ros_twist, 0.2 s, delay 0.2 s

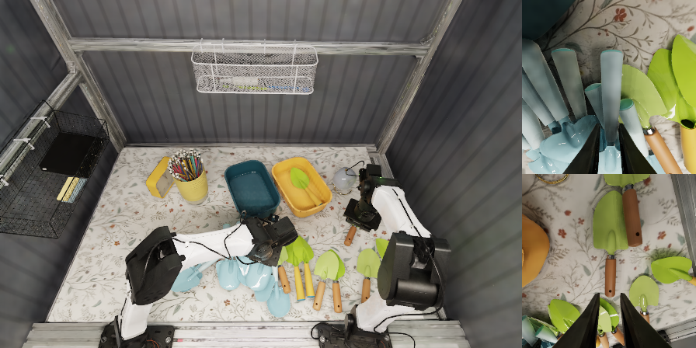R 311 -358 94, 11 -6 -99, -51 -86 0, 30. L 230 -57 41, 24 -8 -97, -33 -94 -1, 26. Camera -106 -40 893, 62 -1 -79, -1 -100 0

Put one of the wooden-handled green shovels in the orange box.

right_twist: {linear: {x: 0.034, y: -0.006, z: -0.041}, angular: {x: -0.04, y: -0.14, z: 0.00}}
right_gripper: {position: 0.036}
left_twist: {linear: {x: 0.000, y: 0.000, z: 0.000}, angular: {x: 0.00, y: 0.00, z: 0.00}}
left_gripper: {position: 0.000}
